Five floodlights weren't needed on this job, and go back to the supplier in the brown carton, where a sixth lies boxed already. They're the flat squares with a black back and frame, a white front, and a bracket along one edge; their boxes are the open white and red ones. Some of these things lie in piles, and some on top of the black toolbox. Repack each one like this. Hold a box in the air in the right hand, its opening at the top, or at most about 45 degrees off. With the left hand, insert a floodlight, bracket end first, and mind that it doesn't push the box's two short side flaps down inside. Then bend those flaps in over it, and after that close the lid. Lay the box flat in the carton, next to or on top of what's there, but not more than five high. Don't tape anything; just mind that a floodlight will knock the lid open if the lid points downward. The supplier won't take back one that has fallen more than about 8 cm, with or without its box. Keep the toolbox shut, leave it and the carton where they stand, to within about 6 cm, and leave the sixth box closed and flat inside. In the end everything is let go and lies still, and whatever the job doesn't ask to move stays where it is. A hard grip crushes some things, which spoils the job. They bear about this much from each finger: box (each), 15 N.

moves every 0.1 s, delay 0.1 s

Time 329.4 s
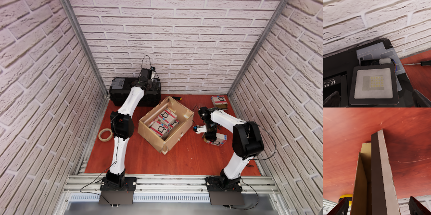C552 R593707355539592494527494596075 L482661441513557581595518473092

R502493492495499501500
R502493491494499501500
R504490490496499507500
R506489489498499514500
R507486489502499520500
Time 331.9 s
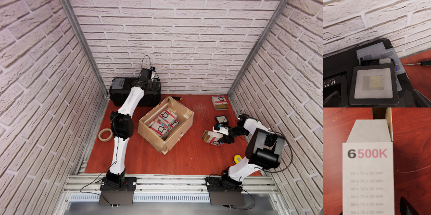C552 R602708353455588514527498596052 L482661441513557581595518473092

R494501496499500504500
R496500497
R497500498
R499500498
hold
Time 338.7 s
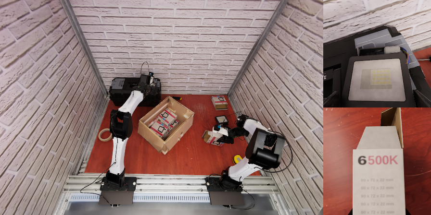C552 R600709352453587513527500596037 L479673443511557581595517475092

L498498501
L498498501
L498499501
L499499501
L499498501
hold
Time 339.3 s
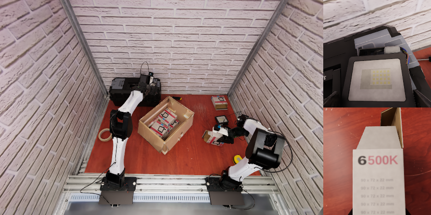C552 R600709352453587513527500596037 L479673443512557581595517474092

hold
L499501501500500498500
L498503501499500495500
L498506500498500492500
L499508500497500491500
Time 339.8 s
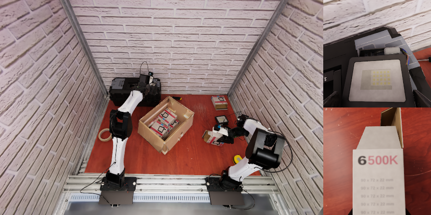C552 R600709352453587513527500596037 L478673443514557581595515473092

L500511499496499489500
L502514499496499488500
L503516498496499488500
L503514498496500491500
L504509498497500494500
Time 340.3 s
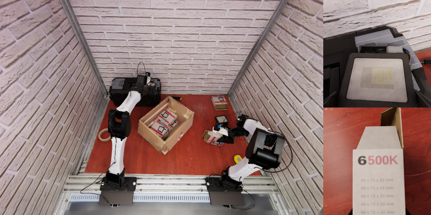C552 R600709352453587513527500596037 L477676443519557580596504474092

L504506499498500496500
L504506498498500497500
L504507498498500498500
L503507498
L503506498
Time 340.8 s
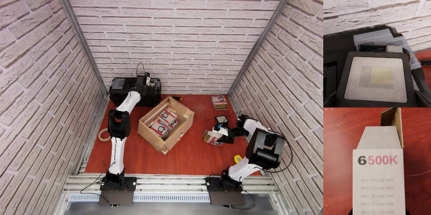C552 R600709352453587513527500596037 L477676443521557580597501474092

L502505499
L502505499
L502504499
L501504499
L500503499
L500504500
L500503500
L500502500
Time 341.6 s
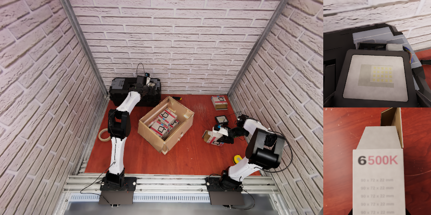C552 R600709352453587513527500596037 L478677443521557579597501474092

hold
L500502500
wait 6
L500501500499500500460
L500501500499500500460
L500501500500500500460
L500501500500500500460
L500501500500500500460
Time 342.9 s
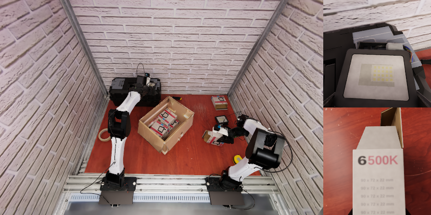C552 R600709352453587513527500596037 L478677443521557579597501474091

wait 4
R500495500 L500495500
R500489500 L500489500
R496477512507506501500 L507472491500502502490
R491466524513511502500 L514455484502504504490
R481456538522517506500 L523439470505508508490
R474449549529521511500 L531425457508512511490
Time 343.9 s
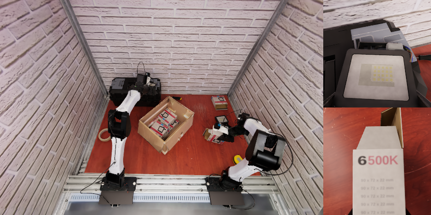C552 R600703357457587524533491594037 L480674439521563575596502471091

R466442549533520519500 L532413445511514513490
R463436547534518524500 L527406441513514513490
R459425535534512529500 L519411437514513513490
R455415524533506532500 L513424436512512514490
R452409508531498534500 L508437433510512515490
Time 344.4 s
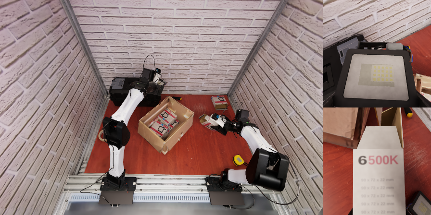C552 R587685370451562562557469576037 L494646416528559576586519453091

R450407496529492534500 L505445431509512516490
R450408486526486532500 L500451428508513517490
R450409480525482530500 L496452426509513517490
R451410475523478527500 L490455424510513517490
R452412470522476524500 L485458423510513516490
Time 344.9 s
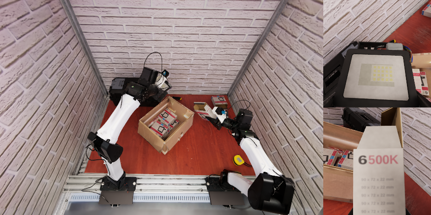C552 R569656368429520567560468573037 L498627388532559574570538439091

R454417460518471519500 L479462423511513516490
R455421451516466515500 L475466424511513516490
R452446443508463512500 L469473425511513517490
R448470439501461510500 L465477426511513517490
R448507444490464508500 L459485429511514518490
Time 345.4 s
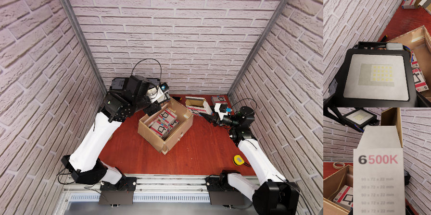C552 R550635355407497536536470589037 L490614356538556574547556432091

R453535452483469506500 L454491431512515519490
R461552458477475503500 L460501440513519523490
R467554458477480501500 L468508446513523527490
R473548453479482500500 L489515463512526529490
R476546449481483499500 L504519476512527531490
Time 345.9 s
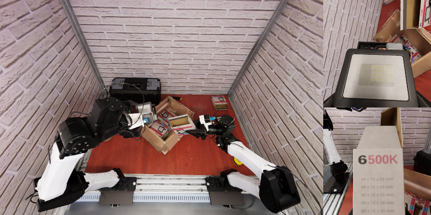C552 R532657336400500503503504600037 L477613329546556569511574433091

R483538456484486499500 L519521490511527531490
R488529463488489499500 L530522499511527531490
R495510479495495501500 L538522503511528529490
R498498489500498502500 L542523502511529528490
R500491496503500503500 L543523498511531526490
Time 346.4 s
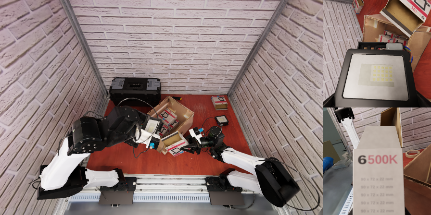C552 R527671323401503488489526596037 L489624325544570556456571446091

R501491497504500503500 L544522495512532524490
R501492497505500503500 L536516494511529518490
R501492497505500503500 L532513495510525514490
R501493497504500502500 L521505499507516507490
R501495498503499502500 L513499500505509502490
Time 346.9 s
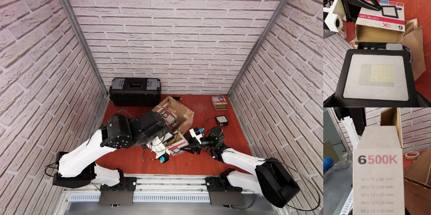C552 R527670323401502488489523597037 L501633323540579547422556473091

R501498499 L508496502504504498490
L506495502503502497490
R500503500 L506495501502502497490
R500503500 L505495501502501497490
R500502500 L504495501502501497490
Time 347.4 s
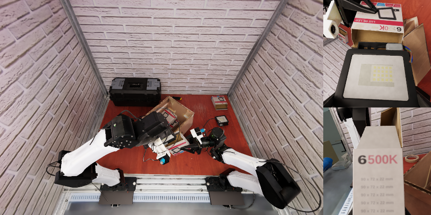C552 R527669322401501488489521597037 L503633323541578547421556476090

L503496501
L501498500
hold
L498499499
hold
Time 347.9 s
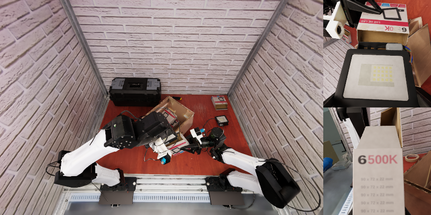C552 R527669322401501488489521597037 L504632323543576548422558478090

hold
hold
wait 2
L501505503499499494490
L501509507499499489490
L501506506499499489490
